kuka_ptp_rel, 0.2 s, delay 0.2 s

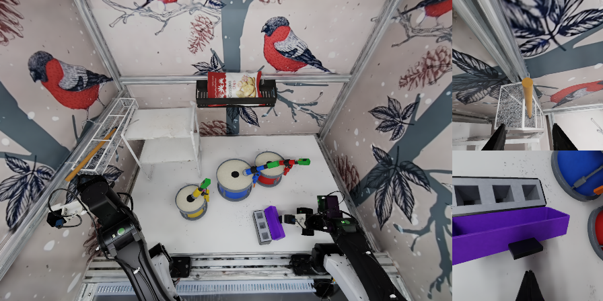R joints 0 36 22 -48 -33 -82, 155 -213 92, 36 55 -75, 92 -12 36, 0. L joints 37 34 49 -20 -16 -79, 175 495 384, 58 81 -8, 23 -7 97, 44. Camera -124 59 879, 65 -1 -76, -1 -100 0

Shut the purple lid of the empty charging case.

L: PTP_REL {A1 -0.18, A2 0.13, A3 0.03, A4 -0.04, A5 -0.30, A6 -0.14}
L: GRIP(43.5)
